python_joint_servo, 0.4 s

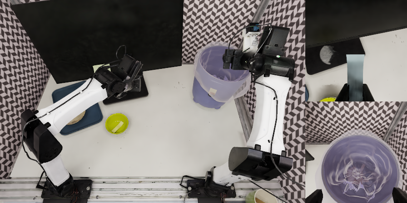R joints -15 87 108 -58 -12 -9, 399 -371 384, 80 0 -60, 0 -100 1, 92. L joints -42 104 100 -48 -21 -31, 396 35 236, 66 -12 -74, -8 -99 8, 17. Camera -114 -46 861, 55 -1 -84, 0 -100 1
right.servo_j([-0.262, 1.519, 1.887, -1.018, -0.216, -0.157])
right.gripper.move(0.092)
left.servo_j([-0.735, 1.817, 1.745, -0.838, -0.364, -0.544])
left.gripper.move(0.017)

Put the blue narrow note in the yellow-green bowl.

left.servo_j([-0.690, 1.727, 1.623, -0.952, -0.212, -0.406])
left.gripper.move(0.011)
